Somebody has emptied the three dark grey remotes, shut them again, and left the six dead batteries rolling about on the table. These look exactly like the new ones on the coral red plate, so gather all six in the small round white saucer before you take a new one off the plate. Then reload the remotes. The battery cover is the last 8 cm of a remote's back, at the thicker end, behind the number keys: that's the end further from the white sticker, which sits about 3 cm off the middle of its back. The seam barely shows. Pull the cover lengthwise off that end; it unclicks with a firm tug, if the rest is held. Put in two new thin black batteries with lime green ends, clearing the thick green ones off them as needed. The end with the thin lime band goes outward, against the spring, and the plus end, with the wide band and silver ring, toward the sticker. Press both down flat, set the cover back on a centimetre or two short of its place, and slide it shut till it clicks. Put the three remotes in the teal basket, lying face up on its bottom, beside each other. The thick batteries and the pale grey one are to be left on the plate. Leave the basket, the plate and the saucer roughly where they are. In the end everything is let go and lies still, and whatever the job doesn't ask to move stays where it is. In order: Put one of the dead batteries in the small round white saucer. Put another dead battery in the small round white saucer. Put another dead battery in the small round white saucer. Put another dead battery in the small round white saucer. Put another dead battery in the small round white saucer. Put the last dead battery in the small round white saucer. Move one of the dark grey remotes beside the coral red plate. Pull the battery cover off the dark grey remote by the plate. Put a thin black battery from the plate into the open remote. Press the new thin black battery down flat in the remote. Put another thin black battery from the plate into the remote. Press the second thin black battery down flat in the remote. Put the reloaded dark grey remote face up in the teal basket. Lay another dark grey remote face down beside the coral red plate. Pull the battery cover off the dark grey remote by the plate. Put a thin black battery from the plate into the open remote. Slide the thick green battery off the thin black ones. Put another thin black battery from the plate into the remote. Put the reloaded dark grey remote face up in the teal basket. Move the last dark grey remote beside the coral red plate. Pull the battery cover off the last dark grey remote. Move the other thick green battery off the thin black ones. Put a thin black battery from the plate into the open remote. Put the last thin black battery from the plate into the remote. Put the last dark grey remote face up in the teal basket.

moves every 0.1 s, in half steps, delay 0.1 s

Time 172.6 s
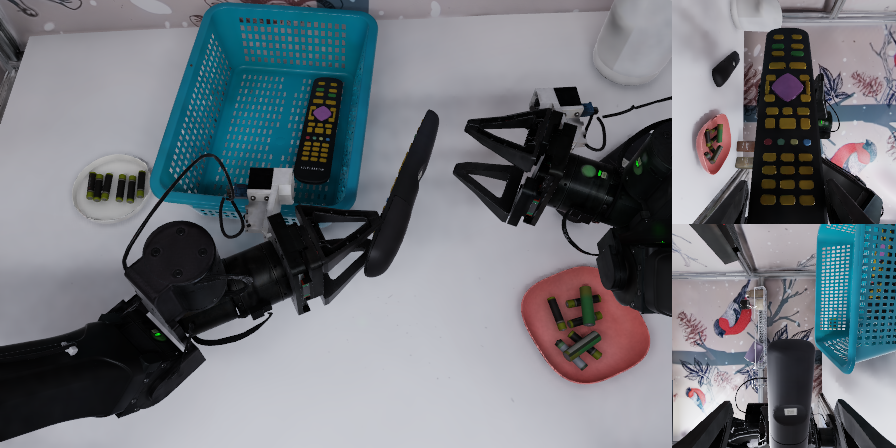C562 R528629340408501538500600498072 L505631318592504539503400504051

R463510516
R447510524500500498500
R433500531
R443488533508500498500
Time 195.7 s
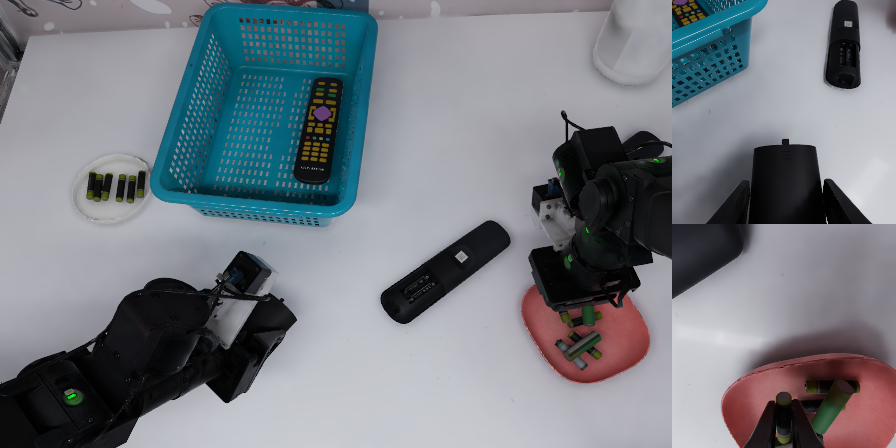C562 R562673314501600497598500519010 L474662306550568554574498433049

R418454504505394512492
R406468502505376516492
R402474506505368518492
R402478510505366518492
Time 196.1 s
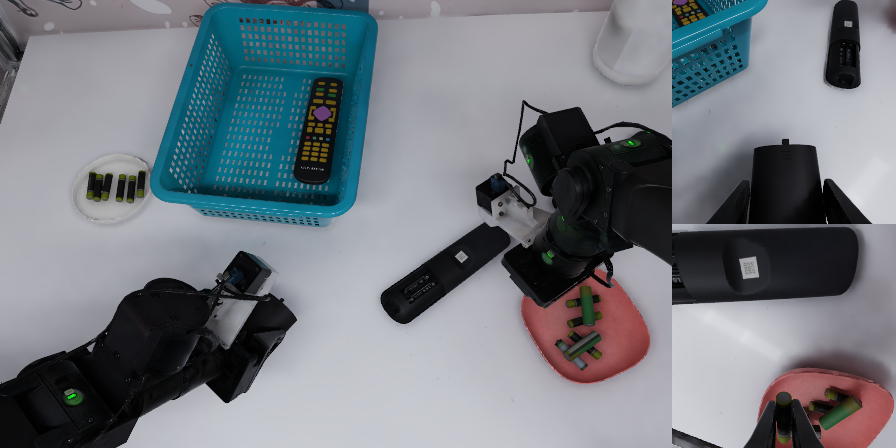C562 R551667315497600500579502561010 L474662306550568554574498433049

R400482510505362518492
R400482506505362518492
R398482505505360518492
R400482502503362518492
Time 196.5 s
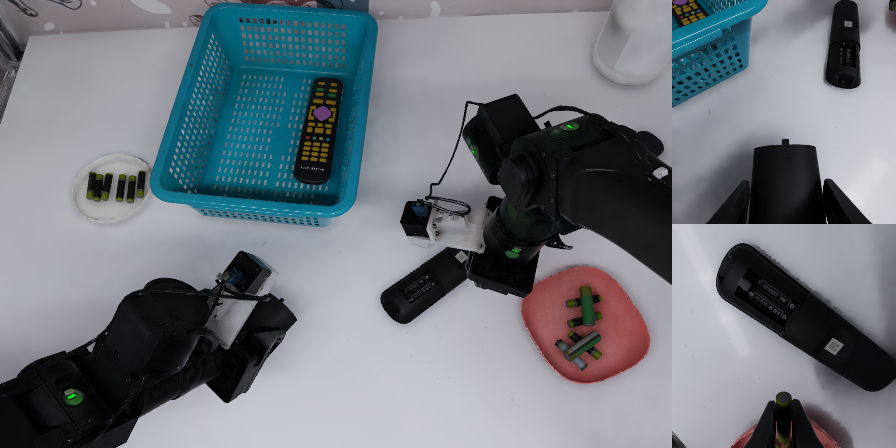C562 R537666318491600498526504596010 L474662306550568554574498433049

R404482500503362518492
R420486496501376516492
R436490491499390516492
R457508486497424512492
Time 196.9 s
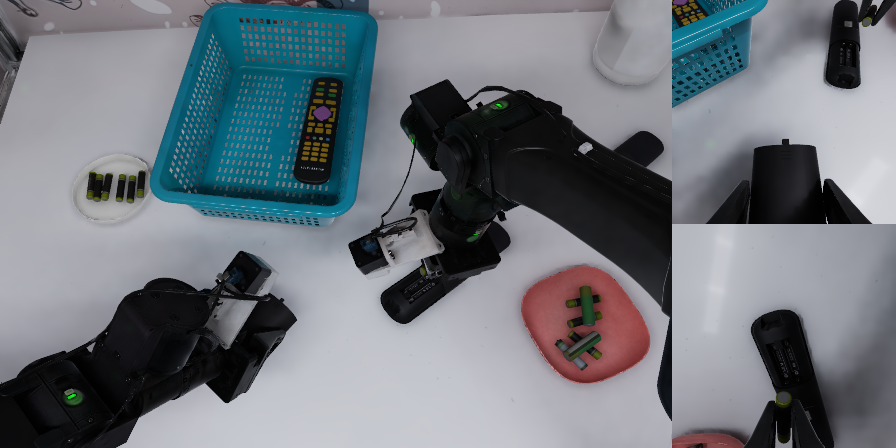C562 R523665322487599494465501594010 L474662306550568554574498433049

R471526485496454508492
R483532483496474506492
R485534487496484504492
R487524489496488504492
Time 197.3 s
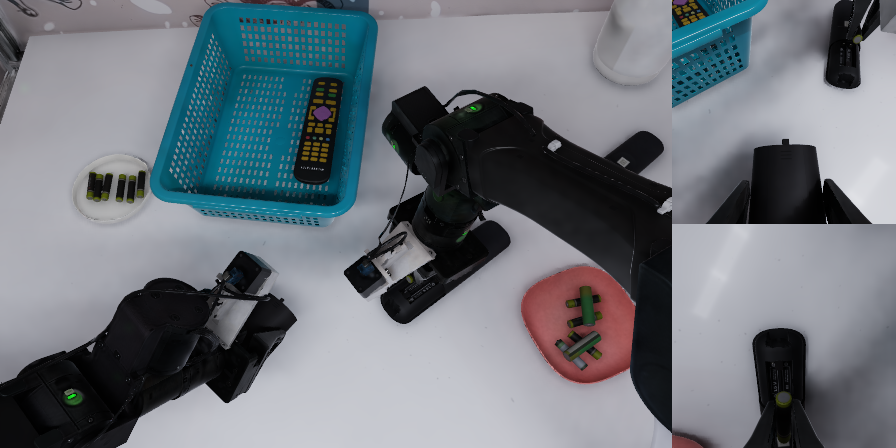C562 R520669321487599491445500584010 L474662306550568554574498433049

R486512493498490504492
R488504491498492504492
R488500491496492504492
R489500488496492504492
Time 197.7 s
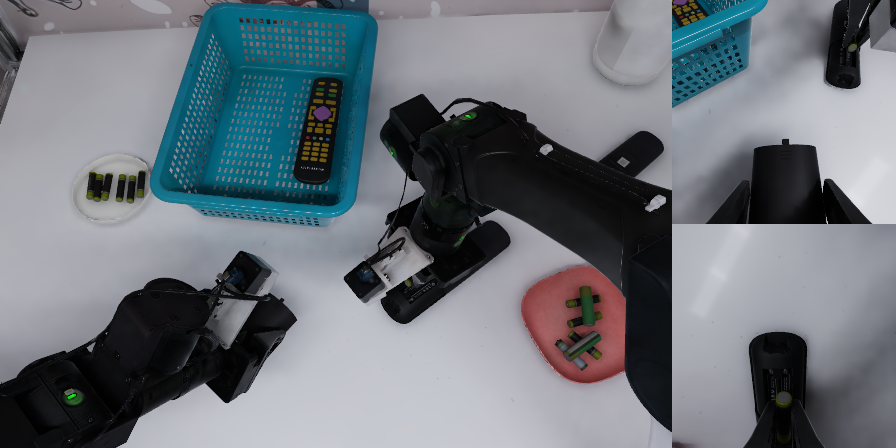C562 R520671322486599491444500583010 L474662306550568554574498433049

R489500488496492504492
R491500488496494504492
R494500490
R498500494
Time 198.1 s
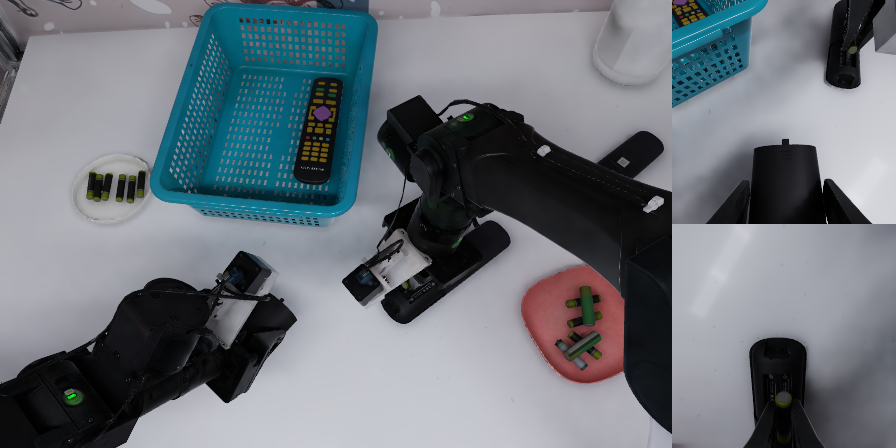C562 R519671321485598490442499581010 L474662306550568554574498433049

R502500496
R502500496
R504500496
R504500496
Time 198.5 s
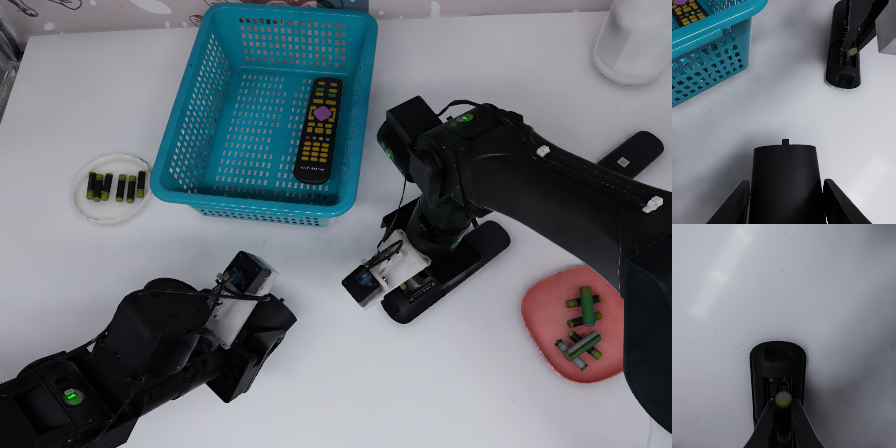C562 R518671321484598489441499581010 L474662306550568554574498433049

R504502498
hold
R502510502
R502520506500502498492
R502524508
R501524512
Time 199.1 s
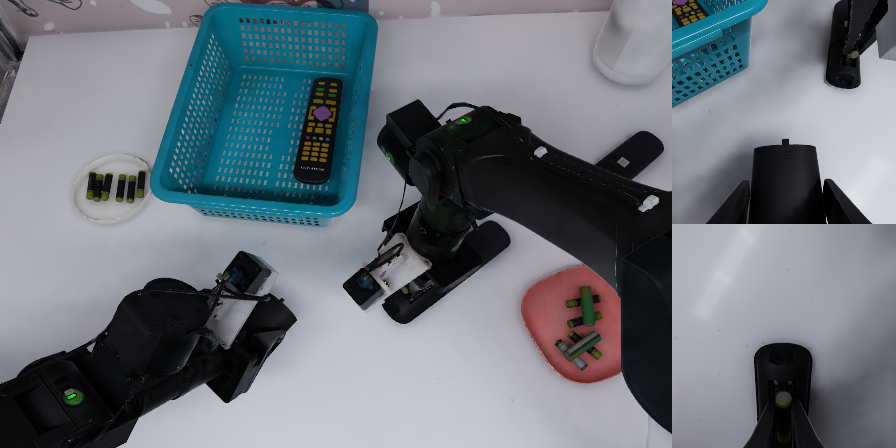C562 R519673320485598487441501581010 L474662306550568554574498433049

R501520514
R501514516506504502492
R503508518506504502492
R503504520506504502492
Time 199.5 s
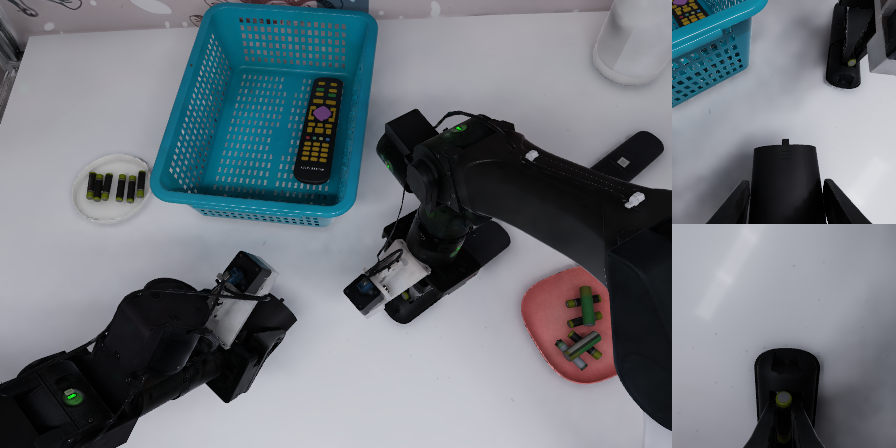C562 R519675319486598486441503581010 L474662306550568554574498433049

R505504522506502502492
R509504524506502502492
R507504524506502502492
R507504524506502502492
R507506524506502500492
R507504524506502500492
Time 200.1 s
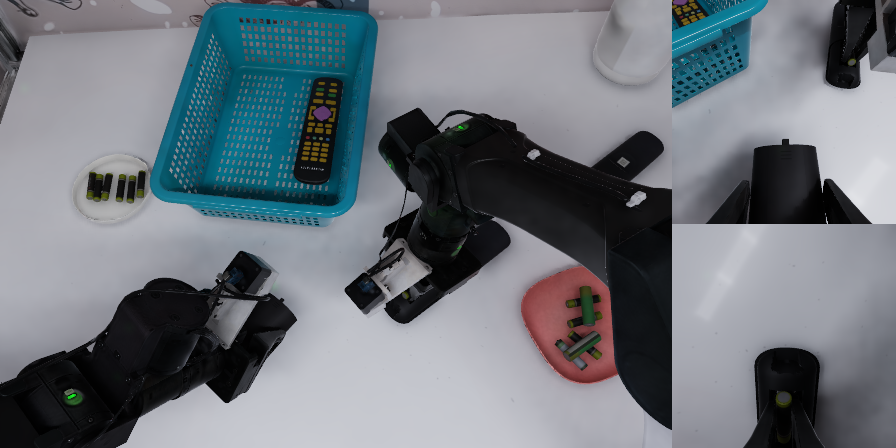C562 R519675319485598486441502581010 L474662306550568554574498433049

R507506522506502500492
R507504524506502500492
R507506522506502500492
R505504520506502500492
R503506516506502498492
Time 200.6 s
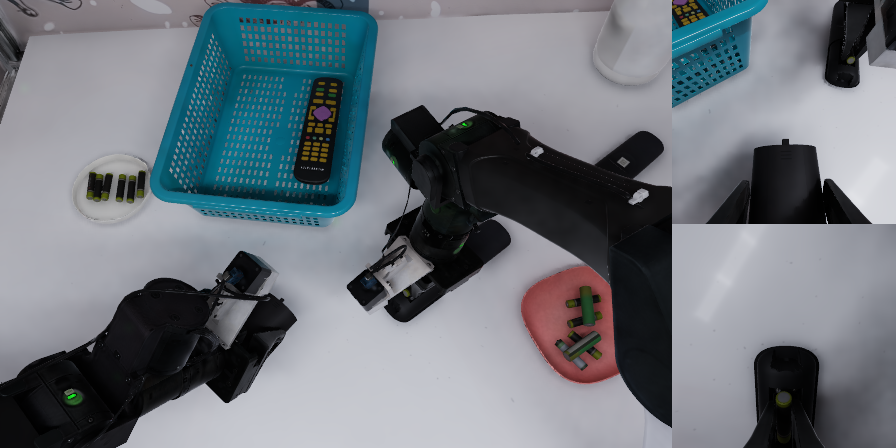C562 R519675320484598486441502581010 L474662306550568554574498433049

R503504512
R502504510
R502504508
R500504506
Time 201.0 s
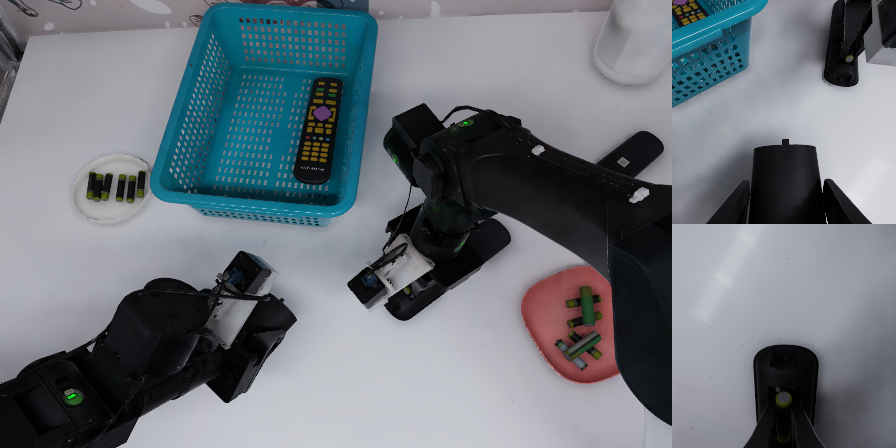C562 R520675321484598487442502581010 L474662306550568554574498433049

R500504506
R500504504
R500504502
R500498492
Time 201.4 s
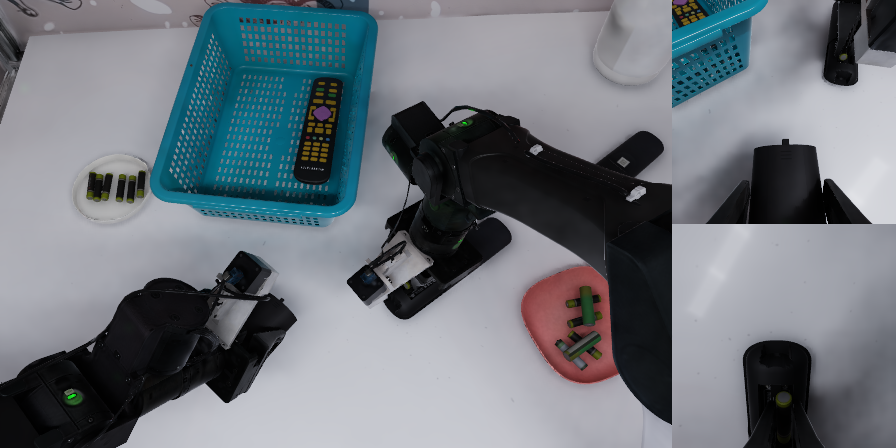C562 R520676323485598490442500581010 L474662306550568554574498433049

R500498490
R500498490
R500498492
R500498492
R500498492
R500498494498500500514
R500498494498500500507
R500492494502500496505
R496484500508500492500
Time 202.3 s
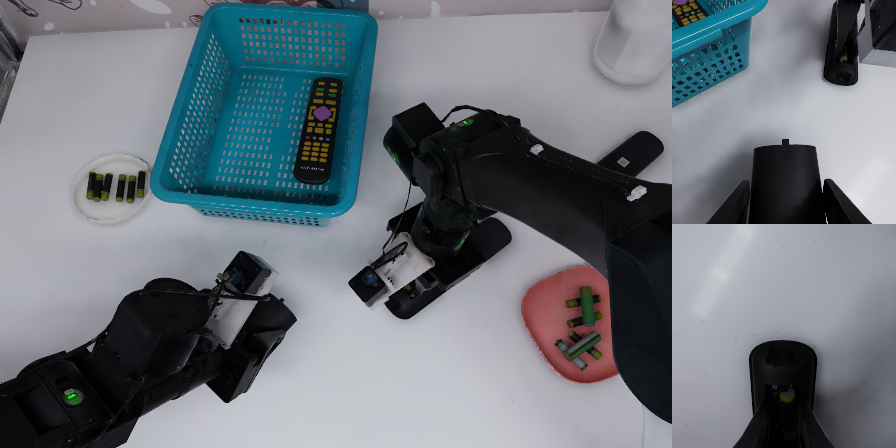C562 R520676322486598488442501581018 L474662306550568554574498433049

R496482504515502481500
R496480506521502473500
R498478508523502473500
R498478508519504477500
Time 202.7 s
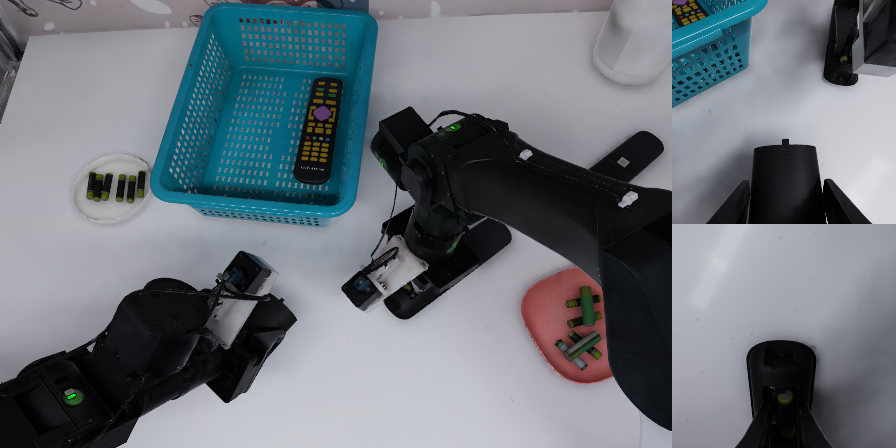C562 R520676322494600493442502581017 L474662306550568554574498433049

R498478508513504487500
R498476508510504494500
R496476506508502498500
R492476504
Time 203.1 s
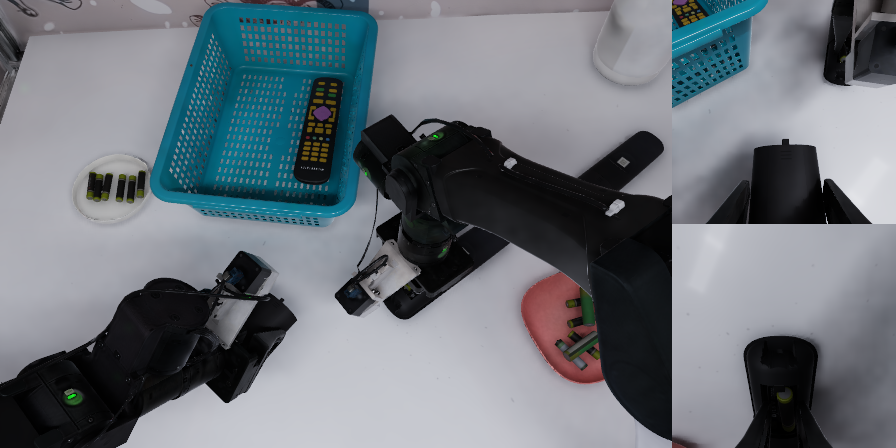C562 R521676323503600499443503582017 L474662306550568554574498433049

R490476502
R490476502
R490480500
R496484498
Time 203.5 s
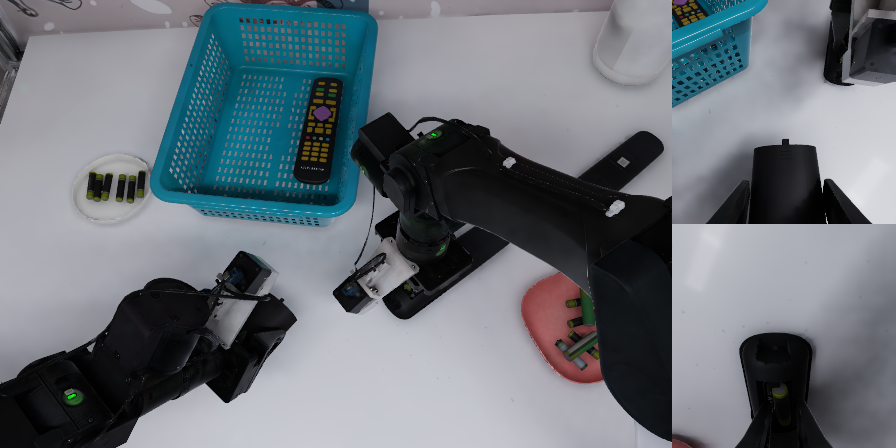C562 R521675324503600500444502583017 L474662306550568554574498433049

R498486498
R498490498
R498494500
hold
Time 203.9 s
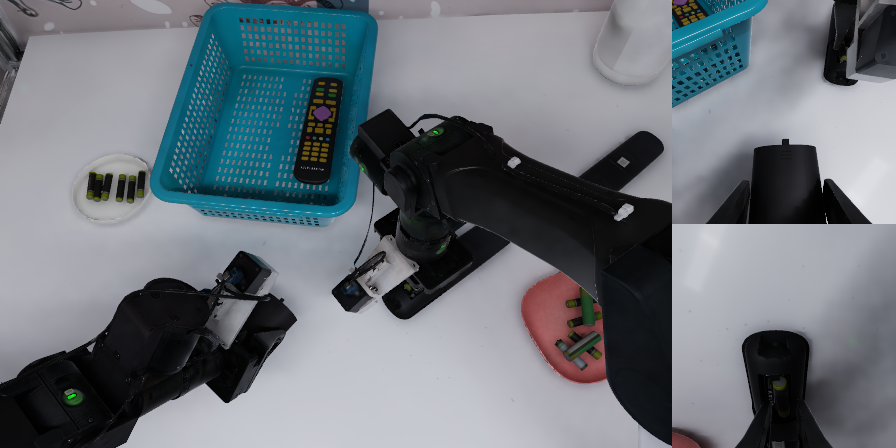C562 R520673324502600501444500583017 L474662306550568554574498433049

hold
hold
R498506496500498502491
R498508492500498502491
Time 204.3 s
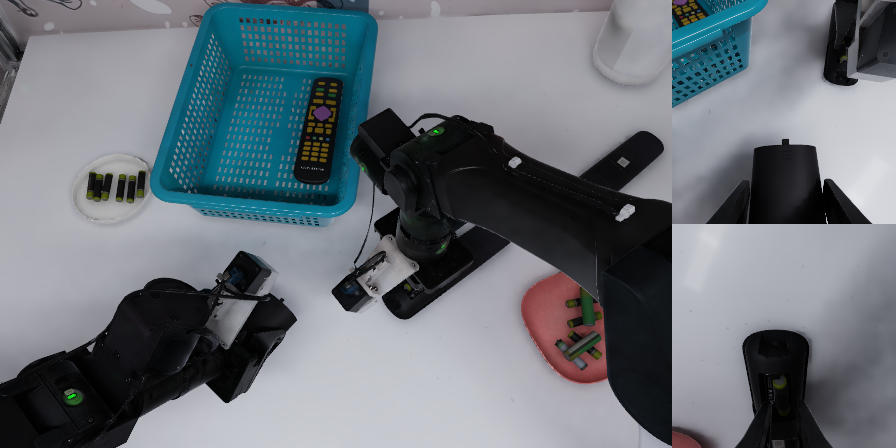C562 R520673323502600501444500583014 L474662306550568554574498433049

R498512492
R500516492
R500522496
R498524498
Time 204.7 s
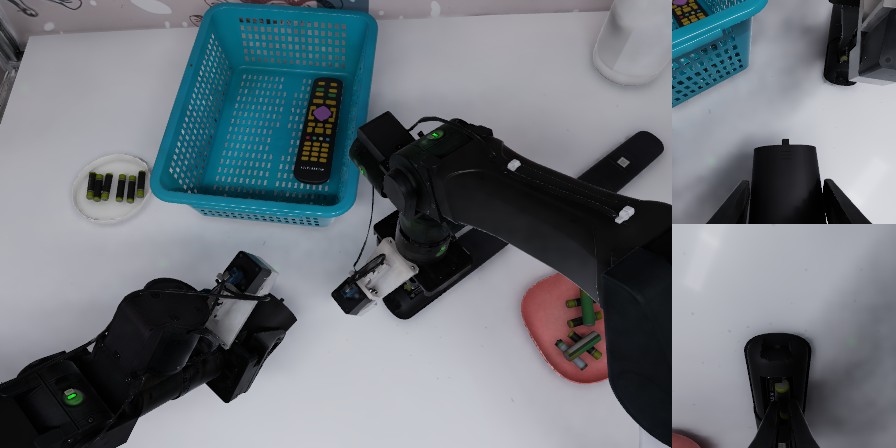C562 R520673323502600501443500582006 L474662306550568554574498433049

R500532496
R502540492
R505548488
R507556484
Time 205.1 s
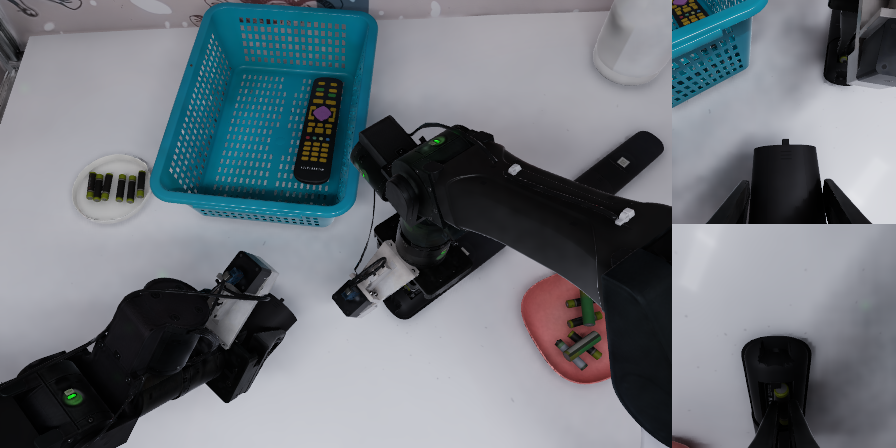C562 R520675323501600503443498582006 L474662306550568554574498433049

R511564479494500498500
R513572477492500496500
R511566477492500496500
R513564479490500494500
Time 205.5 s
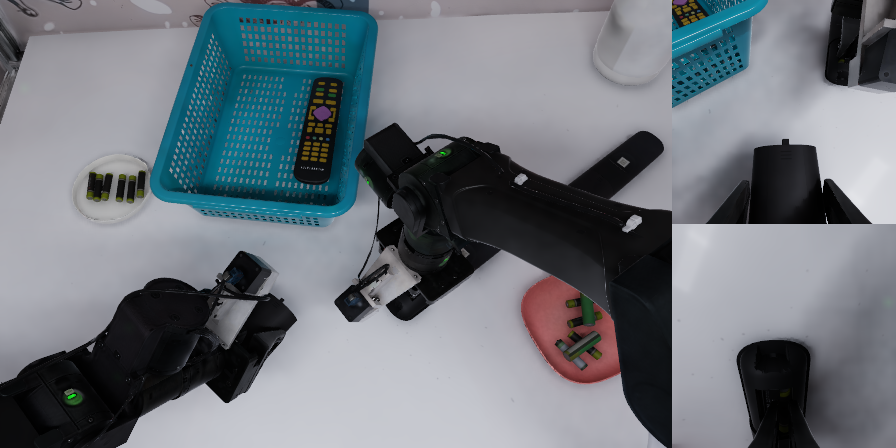C562 R520676323499600506443494582006 L474662306550568554574498433049

R513564477488500493500
R513564477488500493500
R509546484486500493500
R506526490486500493500
R500514496488500493500
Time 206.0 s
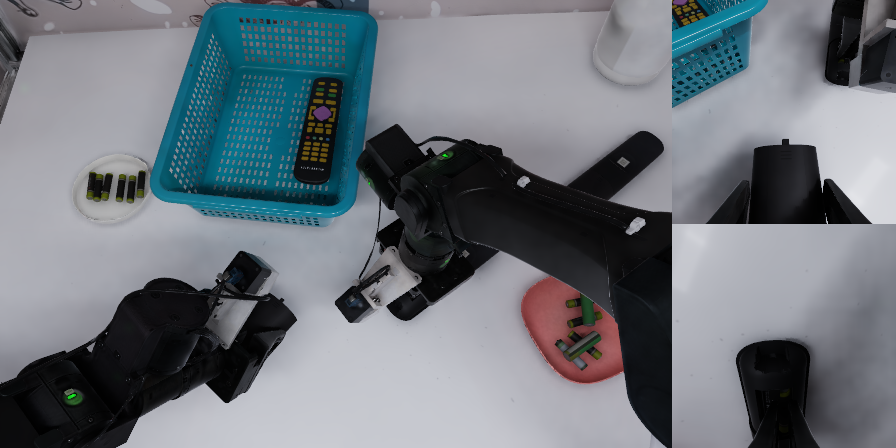C562 R520676323499600506443494582006 L474662306550568554574498433049

R498502502488500493500
R498504500492500494500
R502512494492500496500
R507524486490500494500
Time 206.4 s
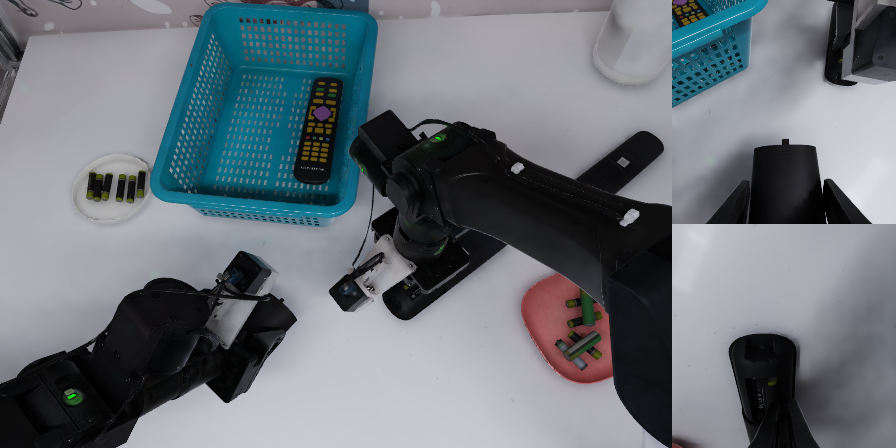C562 R519673325499600505443495582006 L474662306550568554574498433049

R507526488490500494500
R506526490492500496500
R506526492492500496500
R504522492494500496500
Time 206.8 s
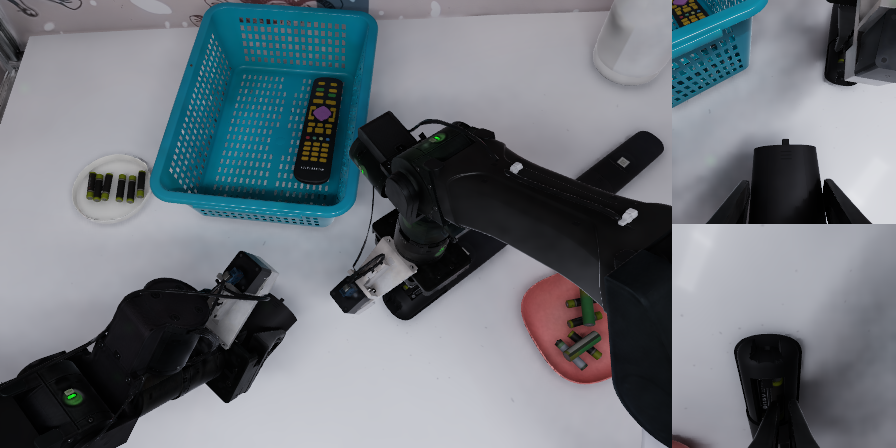C562 R519674324501600504443497582006 L474662306550568554574498433049

R504518494
R502508496
R502506496
R502506498
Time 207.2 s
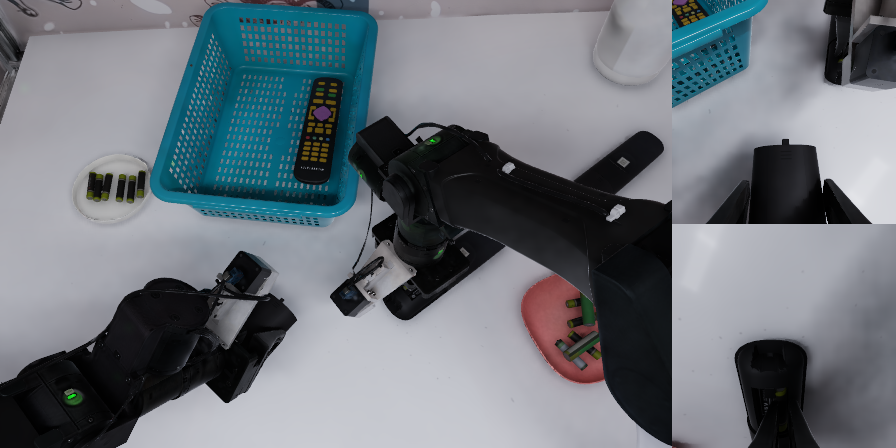C562 R519676323502600502443499582006 L474662306550568554574498433049

R502504498
R502504496
R502504496
R502504498
R502504498
R502504498
R502504498
R502504498
R502480498
R502456500
R528448495498532500500
R552440494500566500500
R576442495506600502500
R596442496508624504500
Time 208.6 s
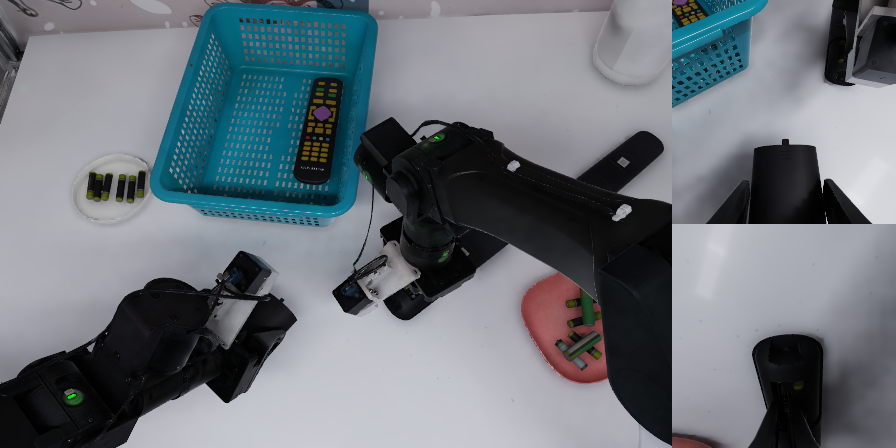C562 R524674320504600497457505590006 L474662306550568554574498433049

R602446497512636503529
R598452500512640501529
R594456500512640501516
R594458504512640501500
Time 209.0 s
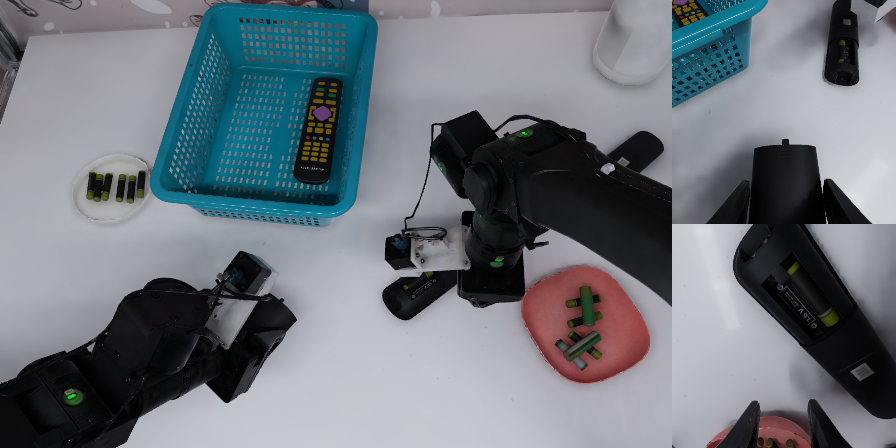C562 R541671316505600494520505598034 L474662306550568554574498433049

R596458502514642501500
R596458502514642499500
R594458500514642499500
R594458502514640497500
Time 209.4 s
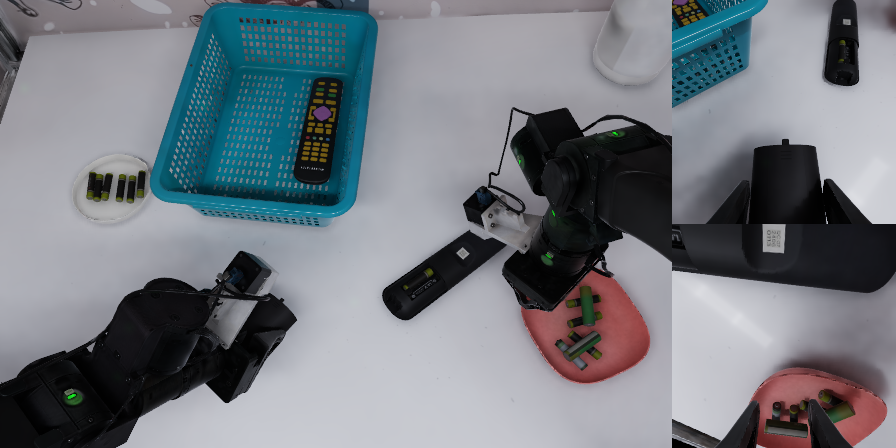C562 R556669314503600493579502561034 L474662306550568554574498433049

R582464502512628497500
R568468503512618497500
R546490506512580497500
R532506507512546497500
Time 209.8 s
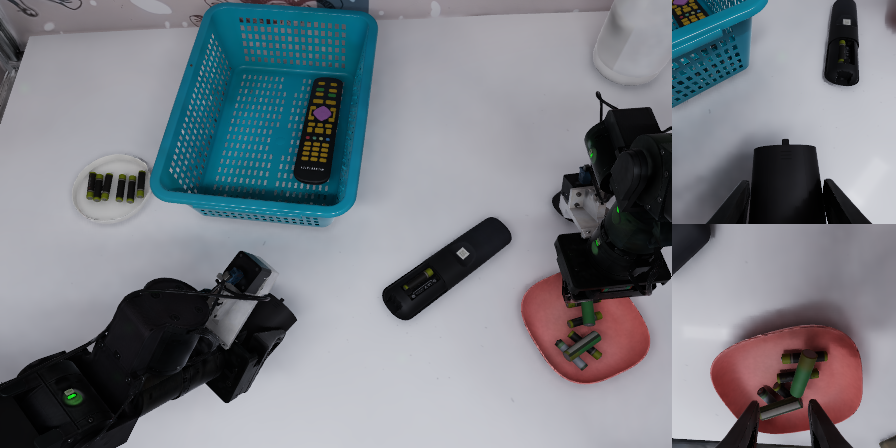C562 R568668312501600492600499503034 L474662306550568554574498433049

R521514515514522499500
R513512525518512499500
R511500534520508499500
R509492534518504497500
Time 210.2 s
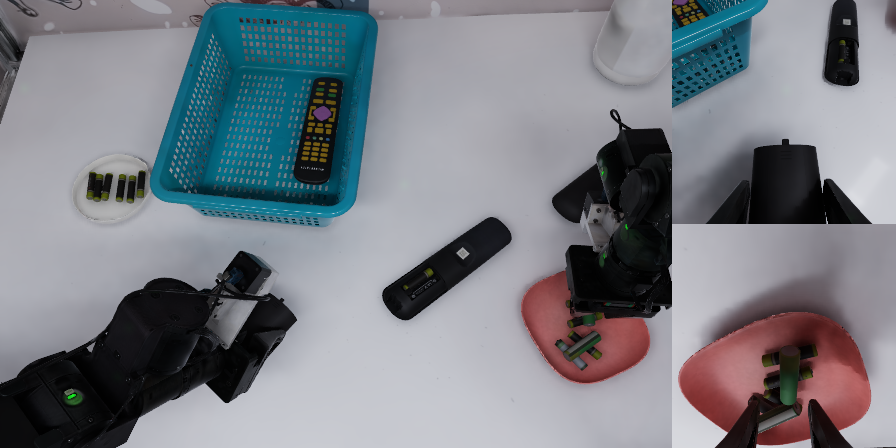C562 R570673309500599490600499490034 L474662306550568554574498433049

R509484534516504497500
R509482530514504497500
R511482528514504497500
R511482528514502497500
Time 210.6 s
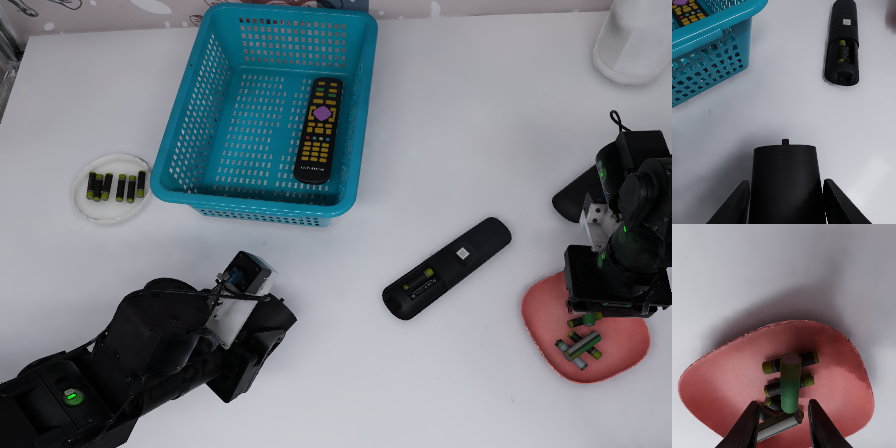C562 R570673310500600492599500489034 L474662306550568554574498433049

R509482526512502497500
R507482522510502498500
R505484518510500498500
R503488512506500498500
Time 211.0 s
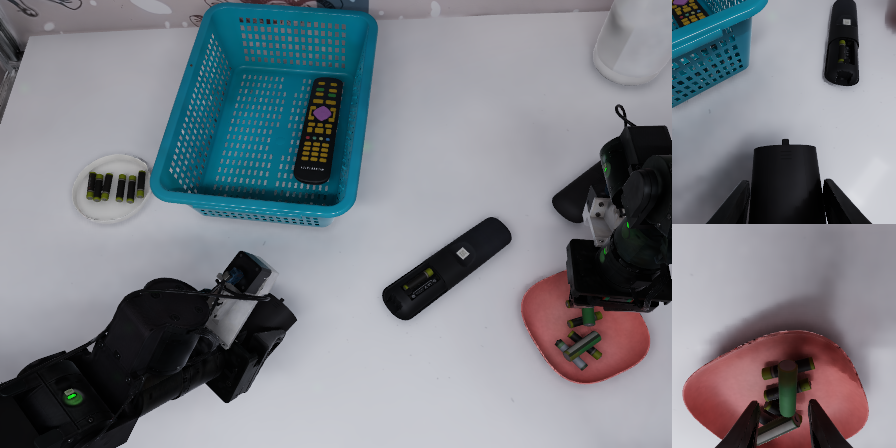C562 R571673312500600495599500488034 L474662306550568554574498433049

R502492504
R502496502
hold
hold
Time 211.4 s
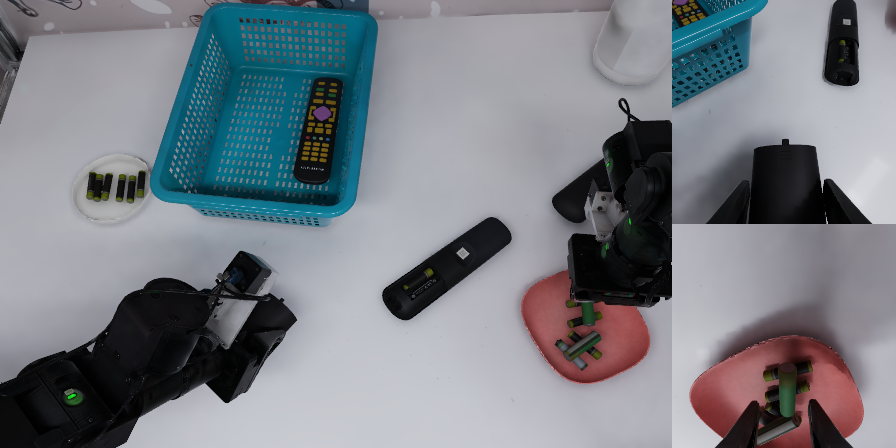C562 R571672313500600497599500488034 L474662306550568554574498433049

hold
hold
R502506496500500500493
R504514496500500502493
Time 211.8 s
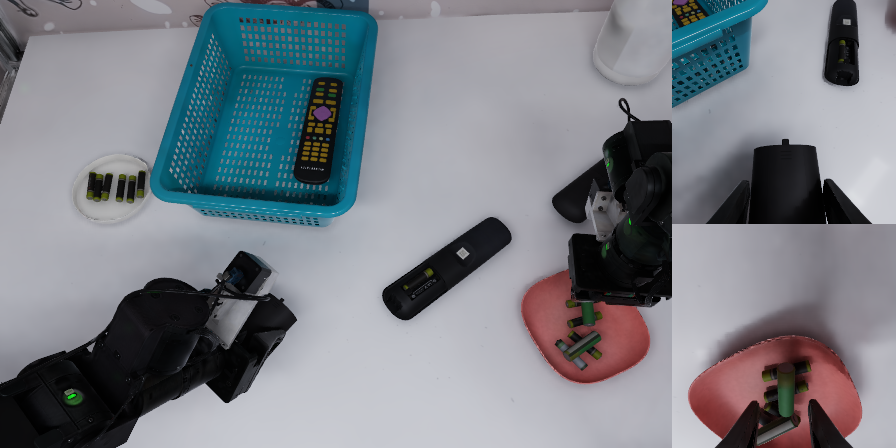C562 R571671313500600497599499488033 L474662306550568554574498433049

R504520496500500502495
R502526492
R500530490
R498532490
